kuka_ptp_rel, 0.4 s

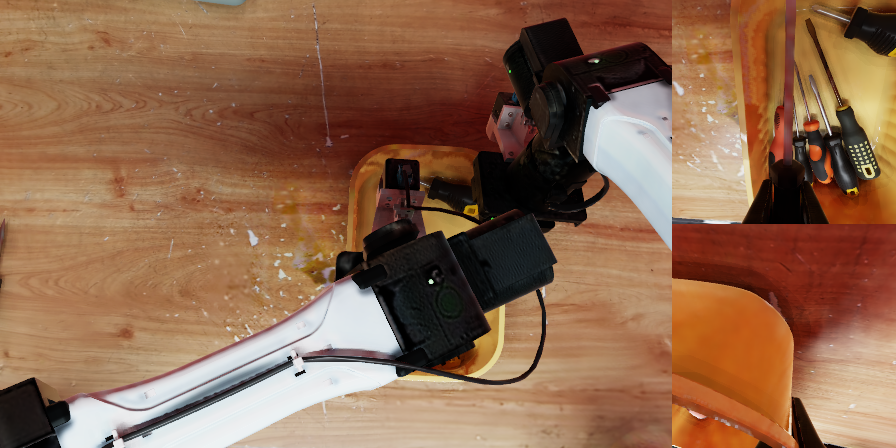R joints 19 116 82 -69 -16 14, 292 -171 47, -28 19 -94, -1 -98 -20, 4. L joints -62 120 104 -71 -9 -61, 217 -52 102, 15 4 -99, -1 -100 -4, 19. Camera 157 0 763, 18 0 -98, 4 -100 1

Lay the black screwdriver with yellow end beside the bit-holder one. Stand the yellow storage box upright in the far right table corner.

R: PTP_REL {A1 -0.11, A2 0.05, A3 -0.07, A4 -0.03, A5 -0.15, A6 -0.08}
R: GRIP(0.0)
L: PTP_REL {A1 3.44, A2 -13.47, A3 -18.56, A4 7.34, A5 -1.40, A6 3.78}
L: GRIP(0.0)
